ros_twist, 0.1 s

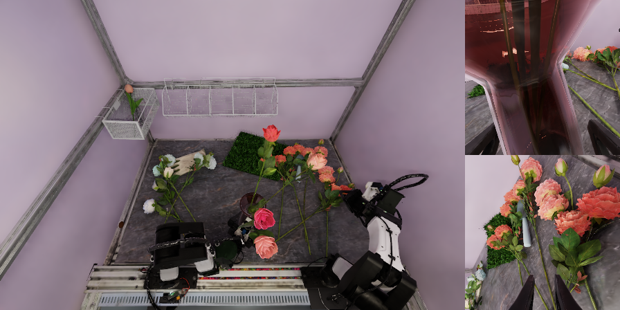R 279 -408 143, 80 12 -59, -43 -59 -69, 23. L 184 -8 111, 84 -54 -5, -54 -83 -15, 92. Camera -121 60 878, 65 0 -76, 0 -100 -1

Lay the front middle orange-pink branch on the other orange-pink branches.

right_twist: {linear: {x: 0.000, y: 0.000, z: 0.000}, angular: {x: 0.00, y: 0.00, z: 0.00}}
right_gripper: {position: 0.023}
left_twist: {linear: {x: 0.002, y: 0.008, z: 0.000}, angular: {x: 0.00, y: -0.01, z: 0.05}}
left_gripper: {position: 0.093}
